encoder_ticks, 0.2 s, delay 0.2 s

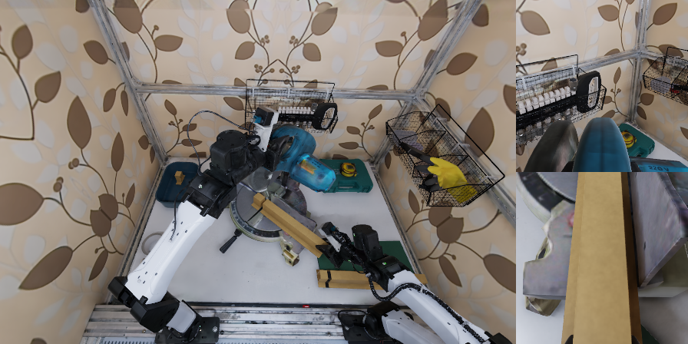R joints 19 53 26 -16 -21 -19, 239 -155 115, 52 57 -63, 74 -68 0, 30. L joints -35 88 110 -24 7 0, 358 25 524, 73 -68 -3, -68 -73 1, 30. Camera -92 96 909, 65 -2 -76, -1 -100 2
2266,2651,2345,1865,1806,1831,30,1645,3046,3297,1773,2133,2046,30

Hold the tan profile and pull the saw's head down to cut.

2274,2653,2348,1856,1816,1839,9,1642,3120,3449,1629,2127,2056,54
